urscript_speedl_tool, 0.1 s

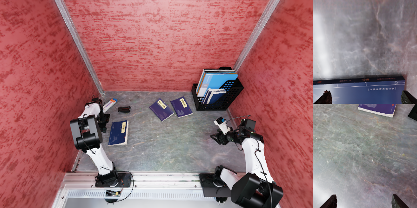R 375 727 354, -39 75 54, 82 1 58, 59. L -359 818 450, -4 100 1, 0 -1 100, 78. Camera 883, 1 78 63, 100 -1 0

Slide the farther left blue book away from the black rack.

speedl(in_tool([0.000, 0.000, 0.000, 0.00, 0.00, 0.00]), a=5) # right
rq_move(85) # right
speedl(in_tool([0.000, 0.000, 0.000, 0.00, 0.00, 0.00]), a=5) # left
rq_move(30) # left
